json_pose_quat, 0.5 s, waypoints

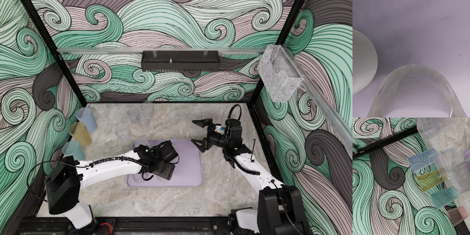R 342 -135 223, 53 81 -25, -42 0 -91, 96. L 223 8 93, 32 -14 -94, -38 -92 1, 70. Camera -129 -58 877, 65 0 -76, 0 -100 -1
{"right": {"position": [0.342, -0.135, 0.223], "rotation": [0.611, -0.705, 0.355, -0.066], "gripper": 0.096}, "left": {"position": [0.223, 0.008, 0.093], "rotation": [0.037, 0.965, -0.192, 0.173], "gripper": 0.070}}

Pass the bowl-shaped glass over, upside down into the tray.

{"right": {"gripper": 0.097}, "left": {"position": [0.225, 0.005, 0.073], "rotation": [0.039, 0.964, -0.192, 0.178], "gripper": 0.055}}
